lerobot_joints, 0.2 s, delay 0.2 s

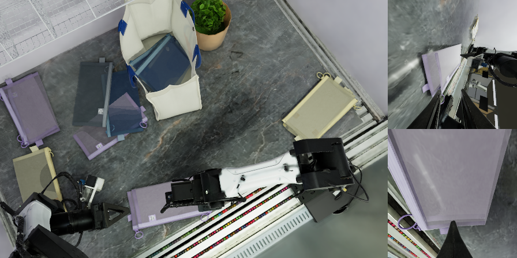R joints 68 112 72 -47 1 0, 139 29 18, 3 6 -100, 92 -38 1, 0. L joints 20 116 62 -85 43 59, 209 258 72, -28 -84 -47, -14 -45 88, 36. Camera 102 87 1010, 22 -13 -97, -51 -86 0
{"right_j1.pos": 68.1, "right_j2.pos": 112.1, "right_j3.pos": 72.3, "right_j4.pos": -47.1, "right_j5.pos": 0.7, "right_j6.pos": -0.3, "right_grip.pos": 0, "left_j1.pos": 20.4, "left_j2.pos": 115.5, "left_j3.pos": 61.7, "left_j4.pos": -84.8, "left_j5.pos": 43.5, "left_j6.pos": 58.6, "left_grip.pos": 38}

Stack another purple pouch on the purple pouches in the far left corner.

{"right_j1.pos": 68.1, "right_j2.pos": 113.1, "right_j3.pos": 72.4, "right_j4.pos": -47.0, "right_j5.pos": 0.2, "right_j6.pos": -0.3, "right_grip.pos": 0, "left_j1.pos": 17.7, "left_j2.pos": 120.0, "left_j3.pos": 58.4, "left_j4.pos": -73.8, "left_j5.pos": 44.8, "left_j6.pos": 56.4, "left_grip.pos": 38}
